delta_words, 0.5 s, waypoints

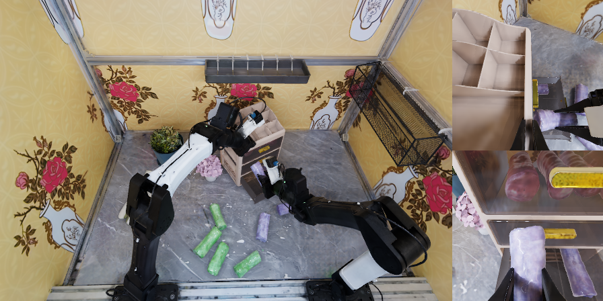R 145 749 521, -48 39 79, 85 -1 52, 26. L 98 626 574, 67 63 39, 50 0 -86, 8. Camera 885, 1 76 65, 100 -1 0

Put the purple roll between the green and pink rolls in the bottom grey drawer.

R left 4 down 10 near 1 tipaway 2 tipleft 2 close 26 L left 1 down 3 away 8 ccw 3 close 8
